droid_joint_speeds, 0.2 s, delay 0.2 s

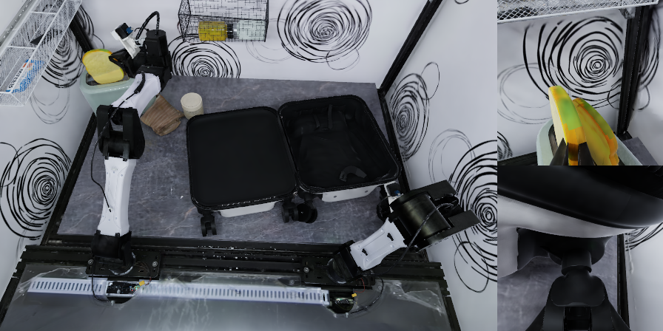R joints -67 97 21 21 -56 -74, 231 -494 36, 89 3 -46, 22 -90 37, 42. L joints -6 147 132 2 -84 -7, 596 411 248, 20 98 -3, 97 -20 -11, 9. Camera -176 -43 894, 51 0 -86, 3 -100 2

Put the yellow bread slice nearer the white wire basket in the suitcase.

[0.00, 0.00, 0.00, 0.00, 0.00, 0.00, 0.61, 0.00, 0.01, 0.05, -0.03, 0.01, 0.00, 0.96]
